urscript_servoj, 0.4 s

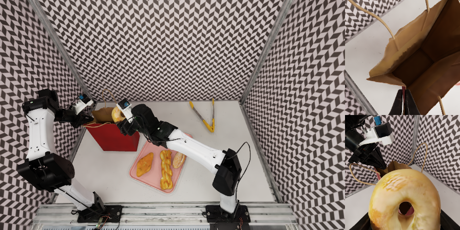R joints 57 106 103 -15 2 0, 326 170 331, 56 77 -32, 81 -59 0, 76. L joints 24 100 110 -82 36 62, 370 361 270, 46 -43 -78, -68 -73 0, 2. Camera -104 -58 878, 63 1 -78, 0 -100 -2
servoj([0.9907, 1.8531, 1.8023, -0.2555, 0.0396, 0.0066]) # right
rq_move(49) # right
servoj([0.4153, 1.7385, 1.9213, -1.4356, 0.6315, 1.0768]) # left
rq_move(249) # left

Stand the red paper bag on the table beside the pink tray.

servoj([0.9790, 2.1029, 2.1176, -0.2149, 0.0131, -0.0005]) # right
rq_move(61) # right
rq_move(253) # left
